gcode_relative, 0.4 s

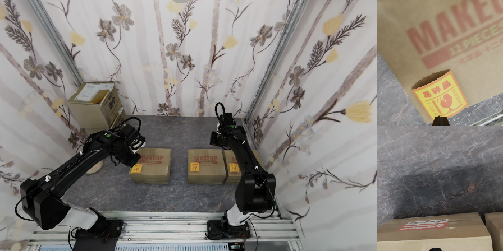R 385 -258 190, 42 14 -90, -11 -97 -21, 0. L 254 163 184, 13 -12 -98, -47 -88 4, 0. Camera -111 -86 883, 67 -2 -75, 0 -100 3

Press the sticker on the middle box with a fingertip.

T1 G91 G1 X-20.6 Y41.1 Z1.4 A1.6 B-1.4 C2.1 S0.0
T2 G91 G1 X0.0 Y-1.4 Z-13.8 A1.0 B0.1 C-1.3 S0.0
